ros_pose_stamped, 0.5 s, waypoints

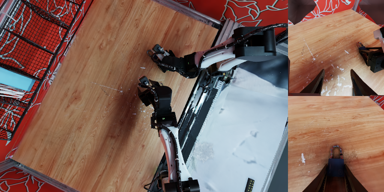R 306 -242 14, 73 -17 -66, -21 -98 2, 37. L 293 -64 103, 66 -40 -63, -51 -86 2, 64. Camera 251 39 872, 3 -7 -100, -90 -43 0
right_pose: {position: {x: 0.3055, y: -0.2418, z: 0.0139}, orientation: {x: 0.907, y: -0.092, z: 0.407, w: 0.055}}
right_gripper: {position: 0.0372}
left_pose: {position: {x: 0.2931, y: -0.0640, z: 0.1031}, orientation: {x: 0.872, y: -0.234, z: 0.413, w: 0.121}}
left_gripper: {position: 0.0636}

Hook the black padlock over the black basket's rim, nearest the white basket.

right_pose: {position: {x: 0.3113, y: -0.2376, z: 0.0450}, orientation: {x: 0.915, y: -0.069, z: 0.393, w: 0.058}}
right_gripper: {position: 0.0000}
left_pose: {position: {x: 0.2305, y: -0.0838, z: 0.0731}, orientation: {x: 0.861, y: -0.276, z: 0.405, w: 0.137}}
left_gripper: {position: 0.0640}
